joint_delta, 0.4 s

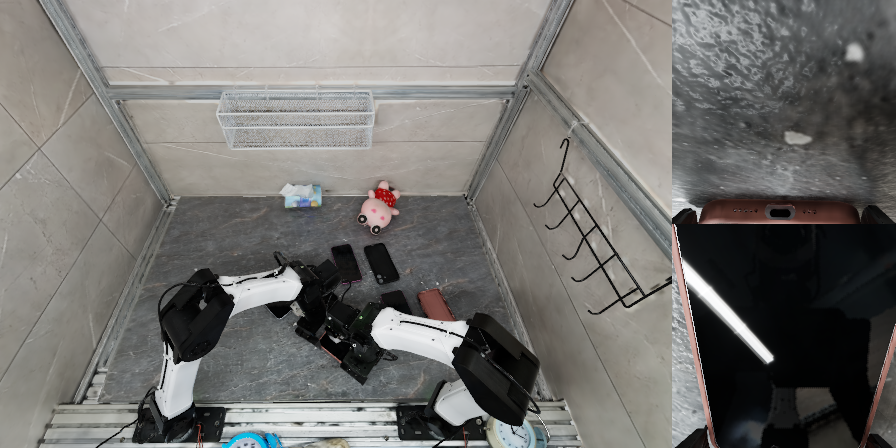R joints 54 85 44 -51 2 1, 133 -136 26, 0 -3 -100, 79 -61 2, 72. L joints -50 118 82 -49 22 -103, 212 -37 18, -25 -29 -92, 79 -61 -2, 82. Camera -117 -57 888, 64 -1 -77, -1 -100 0

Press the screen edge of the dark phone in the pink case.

R502496512480505502499 L500500500500500500499
